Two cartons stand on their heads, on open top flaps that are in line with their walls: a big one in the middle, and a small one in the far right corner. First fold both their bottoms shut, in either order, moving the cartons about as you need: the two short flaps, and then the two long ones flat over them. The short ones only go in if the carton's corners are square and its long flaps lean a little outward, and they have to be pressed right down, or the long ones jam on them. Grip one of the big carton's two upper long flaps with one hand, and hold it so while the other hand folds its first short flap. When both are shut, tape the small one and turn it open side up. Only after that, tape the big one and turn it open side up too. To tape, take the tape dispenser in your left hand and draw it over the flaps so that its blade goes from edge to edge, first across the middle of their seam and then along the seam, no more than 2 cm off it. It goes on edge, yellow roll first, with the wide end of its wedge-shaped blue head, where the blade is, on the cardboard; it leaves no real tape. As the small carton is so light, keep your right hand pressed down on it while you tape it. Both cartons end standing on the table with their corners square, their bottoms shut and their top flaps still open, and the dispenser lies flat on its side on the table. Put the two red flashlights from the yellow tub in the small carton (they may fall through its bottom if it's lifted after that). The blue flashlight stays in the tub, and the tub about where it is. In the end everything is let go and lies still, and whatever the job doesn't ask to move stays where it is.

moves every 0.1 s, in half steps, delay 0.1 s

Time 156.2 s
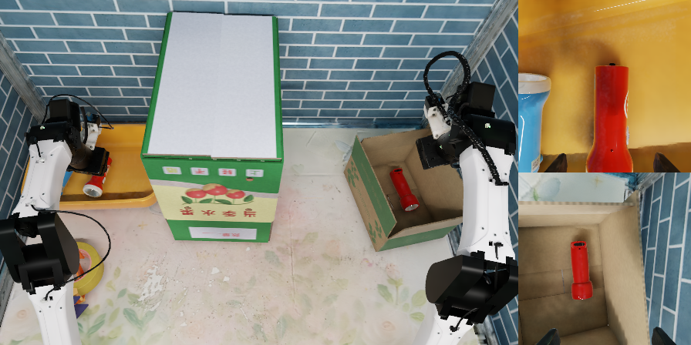C558 R608681377520588544595471514063 L399722387494595532599509491060

R497524469484504506500 L503494500
R499516477488502505500 L500494500
R501508486491502502500 L500494500
R500504494 L500494500
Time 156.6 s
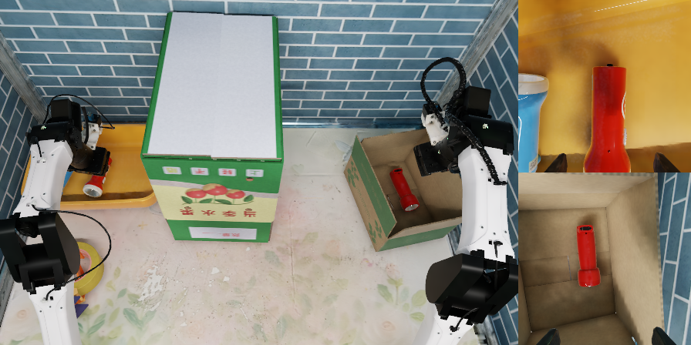C558 R607684373519591537596475515063 L400722387494595532599509491060

L500494500
R501494504 L500494500
R502490506 L500494500
R502490506 L498492501
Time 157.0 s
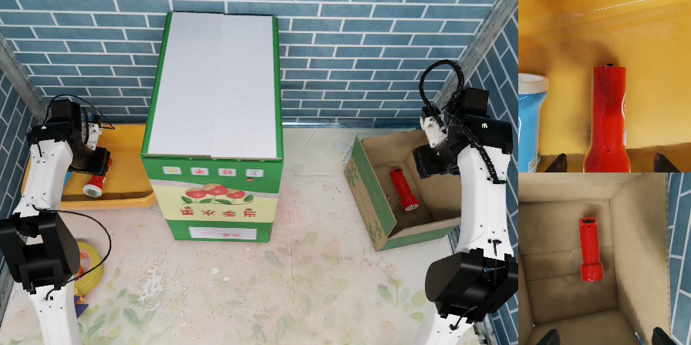C558 R607685372518592535596476515063 L400722387494595532599509491060

R501496504 L498492501
L498492501
L498492501
L498492501
